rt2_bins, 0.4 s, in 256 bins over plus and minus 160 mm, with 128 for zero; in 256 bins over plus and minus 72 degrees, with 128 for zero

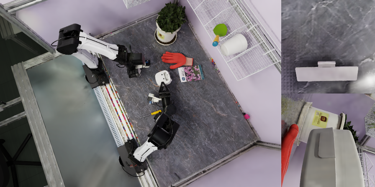R 347 17 88, 31 95 -2, -31 12 94, 39. L 234 194 48, 26 -9 -96, -32 -95 0, 81. Camera 117 -124 941, 9 17 -98, 90 -43 0

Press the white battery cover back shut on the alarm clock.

0 128 128 128 128 128 128 255 148 124 119 128 128 129 19
